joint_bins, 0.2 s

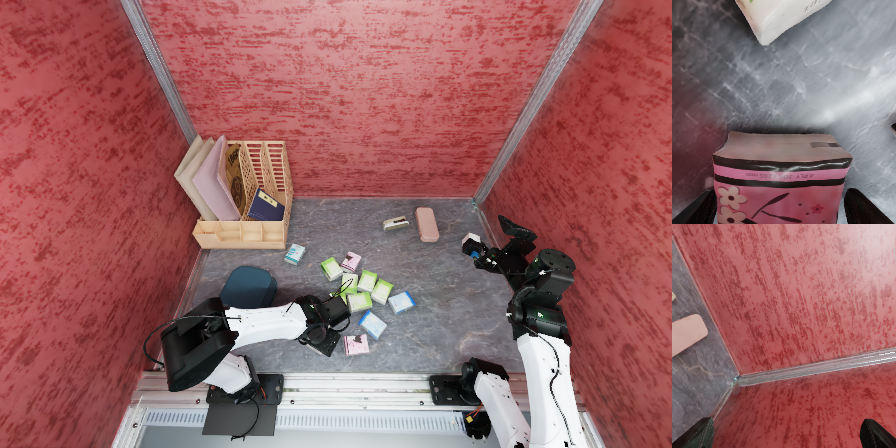R joints -16 42 43 -8 -20 -74, 300 -332 339, 99 6 -12, 13 -29 95, 82. L joints -59 84 40 -39 -4 -30, 131 109 19, 11 -5 -99, -48 -88 -1, 72. Camera -120 59 879, 63 0 -77, 1 -100 0

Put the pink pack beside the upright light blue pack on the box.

128 128 128 128 128 128 233 128 128 128 128 128 128 206
